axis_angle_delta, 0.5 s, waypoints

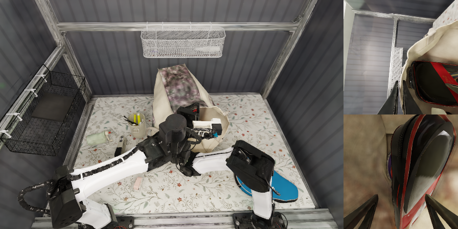R 379 27 198, 100 2 1, 2 -100 3, 94. L 307 -47 380, 88 -48 -2, -7 -9 -99, 7. Camera -137 53 865, 64 -2 -77, -2 -100 0

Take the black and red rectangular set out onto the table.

right position: 2.8 -2.5 -1.5; rotation: 0.02 0.00 -1.00 8.4
left position: 0.0 0.0 0.3; rotation: -0.81 -0.59 0.02 0.7; gripper: 0.0
